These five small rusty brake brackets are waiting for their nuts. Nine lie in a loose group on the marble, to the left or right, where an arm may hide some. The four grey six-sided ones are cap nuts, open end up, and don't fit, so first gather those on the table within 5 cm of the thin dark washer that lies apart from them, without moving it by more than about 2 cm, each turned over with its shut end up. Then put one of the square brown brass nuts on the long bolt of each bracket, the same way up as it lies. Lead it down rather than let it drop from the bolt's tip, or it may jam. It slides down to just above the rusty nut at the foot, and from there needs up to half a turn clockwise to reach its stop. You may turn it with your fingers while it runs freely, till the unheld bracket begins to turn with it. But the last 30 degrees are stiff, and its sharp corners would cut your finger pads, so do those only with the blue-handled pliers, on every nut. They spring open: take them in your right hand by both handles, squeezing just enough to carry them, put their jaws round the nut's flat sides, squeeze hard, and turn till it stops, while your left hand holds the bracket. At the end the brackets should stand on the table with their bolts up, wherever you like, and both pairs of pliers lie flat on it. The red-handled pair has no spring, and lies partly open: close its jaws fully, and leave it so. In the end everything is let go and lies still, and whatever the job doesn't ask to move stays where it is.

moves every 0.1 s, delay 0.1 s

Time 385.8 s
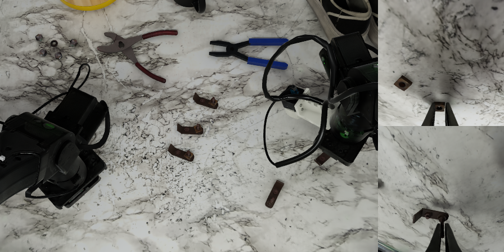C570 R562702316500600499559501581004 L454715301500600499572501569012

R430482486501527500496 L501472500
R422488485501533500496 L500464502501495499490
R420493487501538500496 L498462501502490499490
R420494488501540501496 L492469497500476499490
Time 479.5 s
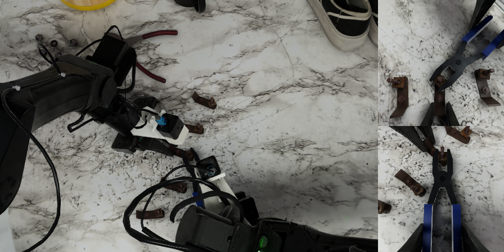C570 R512711293475582552592504538047 L496713319568567472460502408014

R498500499
hold
hold
R499500499499501501508 L500500500500500500523
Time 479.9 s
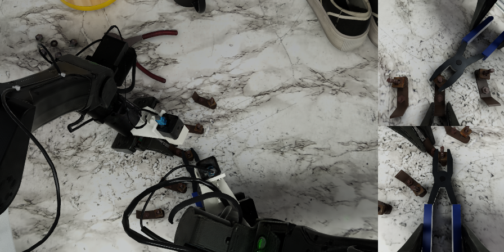C570 R512711293475582552593505538047 L496713319568567472460502408014

L499500500500500500523
L499500499500500501519
R502499502
R502498503503498498500
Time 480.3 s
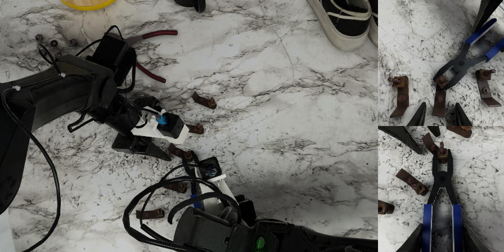C570 R511712292474583550593508535049 L496713319568568472462501408036

R502498503503498498500
R502498503503498498500
R502498503503498499500
R502498503
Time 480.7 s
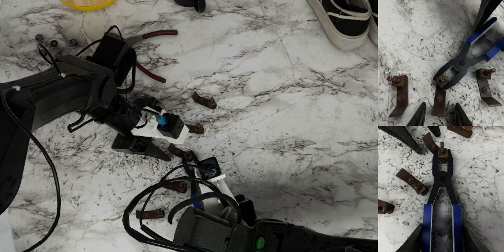C570 R511712292474583550593507536049 L496713319568568472462501408036

R502498503
R502498502
R501498501501501500508
R501499501
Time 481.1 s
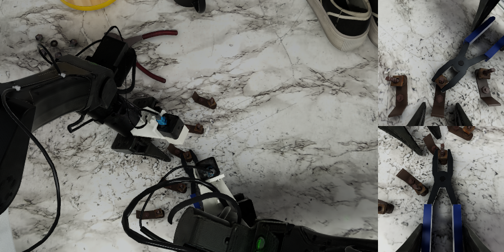C570 R511711293474582551593506537050 L495713318568568472461501408036

L501498500
hold
L501498501
L501498501
R500497500500500501500 L501498501
R499494500500500502500 L501498501
R498489500501500504508 L501494502502500499500
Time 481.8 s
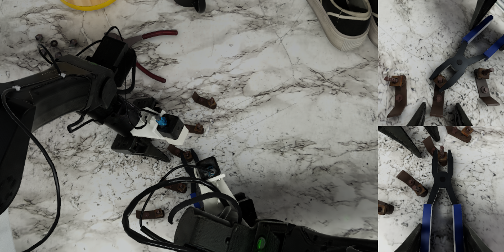C570 R511710293473581552593507537051 L495713318568568472461500408036

R497486500501500505500 L502489504503500498500
R497482501501500506509 L502481506506500497500
R496480501501500507500 L503476507507500496500
R495481500502498507500 L503476507508500496500
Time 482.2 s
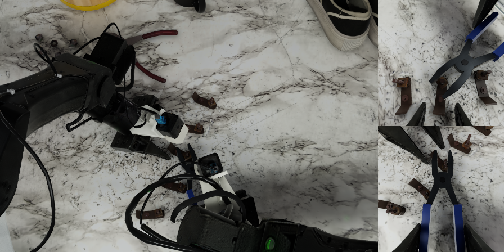C570 R509704294467578554592513537055 L496709319569568475461506408036

R493482499502496506500 L503478507507499497500
R494490496503489502509 L499487500502498498500
R494496493504482499500 L496495493499497500500
R500502489505473496500 L489501480495495501500
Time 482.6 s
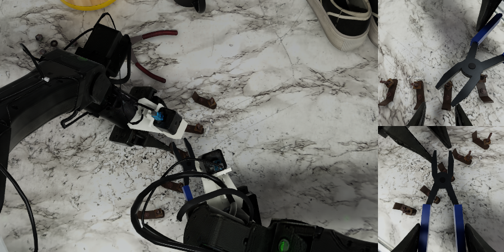C570 R509699293461574555589515543057 L496702320571567479461513409036

R503504486506466495500 L484503470492493502500
R508503486507462495500 L483502470493491502500
R509502486508461496500 L485501475496491500500
R508502489507465497500 L493505486499492499500
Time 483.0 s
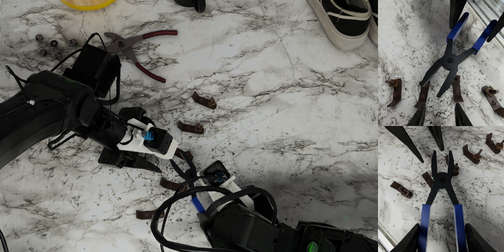C570 R515701291452574547574505567057 L491703308570568478465506406036

R507502491506470498500 L500510494501493499500
R503504493503477498500 L507515499501495499500
R500505493501483499500 L510518500501497499500
R496508492499488499500 L509515500
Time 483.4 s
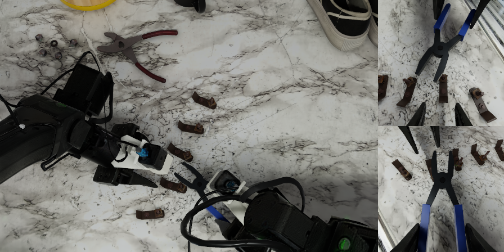C570 R519703290447575541559498581057 L491706304571567480468506405036

R495509493498491499500 L507514501
R494508494497493500500 L503512502
R494507495497495500500 L502510502
R494505496497496501500 L501509503
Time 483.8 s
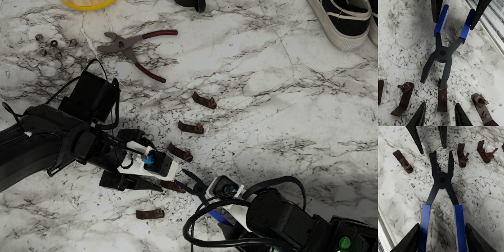C570 R520705289448576538555496583057 L492707304572567482469508405036

R494504496497496501500 L501509502
R493503496497496501500 L500509501497499501500
R493503496497496502500 L500509500497499501500
R493502496497496502500 L500507500
